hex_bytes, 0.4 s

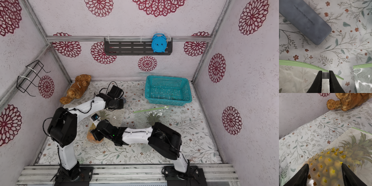R -270 759 357, -76 48 44, 58 18 80, 59. L -144 782 540, 15 87 46, 99 -16 -3, 13. Camera 883, 0 76 64, 100 0 0

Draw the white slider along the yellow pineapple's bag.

8008008008008008005AD7FE8217FD7F97F480AFFF
